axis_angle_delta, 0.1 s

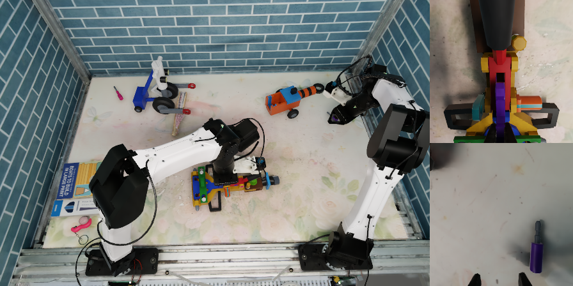R 462 -406 45, 23 26 -94, 58 -81 -8, 33. L 220 2 86, 1 -6 -100, -100 -8 -1, 8. Camera -100 31 833, 51 0 -86, -2 -100 -1

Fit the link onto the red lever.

right position: 1.0 -2.2 1.5; rotation: -0.46 -0.70 -0.55 5.4; gripper: 3.4
left position: -0.1 0.4 -0.1; rotation: 1.00 0.04 0.00 1.2; gripper: 0.0
